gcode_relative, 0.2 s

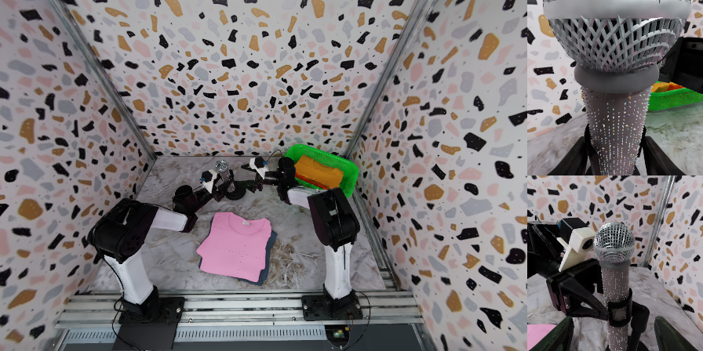R 432 12 219, 15 99 -1, 98 -14 14, 69. L 445 90 178, 75 -66 5, -66 -75 -7, 50. Camera -56 -59 798, 64 -2 -77, -1 -100 1

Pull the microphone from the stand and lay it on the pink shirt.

T1 G91 G1 X-2.1 Y5.7 Z-1.0 A0.5 B0.3 C1.1 S70.4
T2 G91 G1 X-0.3 Y0.1 Z-4.3 A0.2 B0.6 C0.0 S8.1
